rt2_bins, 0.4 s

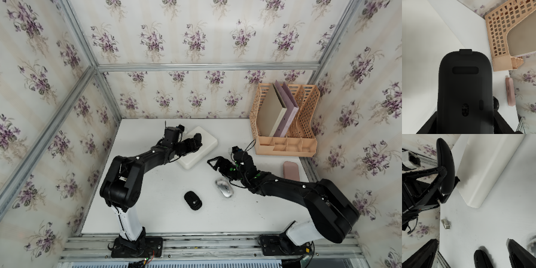R 312 -25 134, 54 67 -51, -2 -59 -81, 84. L 430 65 128, 48 -68 -55, -15 -68 72, 56. Camera -127 49 895, 64 -1 -77, -1 -100 0

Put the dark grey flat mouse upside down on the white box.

0 122 120 117 77 130 155 14 132 136 122 184 119 112 143
